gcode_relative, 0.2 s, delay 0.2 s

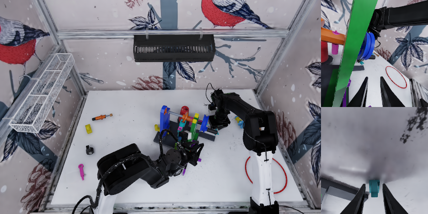R 441 -235 20, 0 0 -100, 18 -98 0, 36. L 279 -102 141, 64 -77 -6, -68 -59 44, 26. Camera -126 71 876, 65 0 -76, -1 -100 0

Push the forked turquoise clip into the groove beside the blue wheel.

T1 G91 G1 X-0.1 Y0.0 Z0.4 A0.0 B0.3 C-0.3 S5.7
T2 G91 G1 X0.0 Y0.0 Z0.0 A0.0 B0.0 C0.0 S25.1
